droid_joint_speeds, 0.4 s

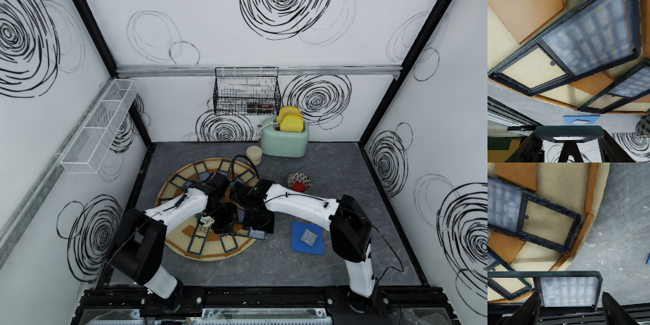R joints 57 116 96 -70 -1 65, 216 17 95, -1 -1 -100, -16 -99 1, 62. L joints -29 91 57 -48 27 -109, 228 103 90, -8 -47 -88, 99 -17 0, 54. Camera -123 66 885, 64 0 -77, 0 -100 0

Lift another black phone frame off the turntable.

[-0.02, -0.09, -0.02, -0.06, 0.00, -0.02, 0.34, 0.00, 0.00, 0.00, 0.00, 0.00, 0.00, 0.55]
